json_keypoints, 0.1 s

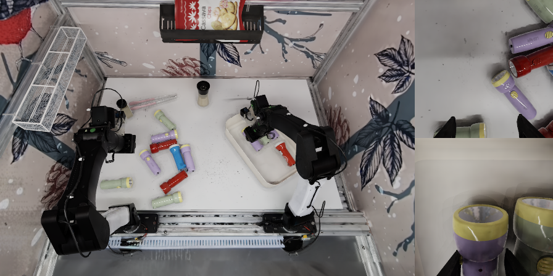R 372 -193 34, 14 9 -99, 52 -86 0, 45. L 266 330 152, 33 -1 -94, 0 -100 1, 61. Camera -90 32 911, 46 -2 -89, 0 -100 2
{"right": {"points": [355.4, -203.4, 152.4, 355.3, -165.0, 34.2, 388.9, -220.6, 33.9]}, "left": {"points": [226.2, 330.5, 265.5, 266.2, 289.4, 152.6, 266.3, 370.1, 152.1]}}

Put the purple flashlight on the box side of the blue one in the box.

{"right": {"points": [353.7, -203.6, 160.6, 353.7, -165.6, 42.3, 387.1, -220.6, 42.1]}, "left": {"points": [226.0, 330.5, 265.3, 266.0, 289.4, 152.5, 266.0, 369.9, 151.9]}}
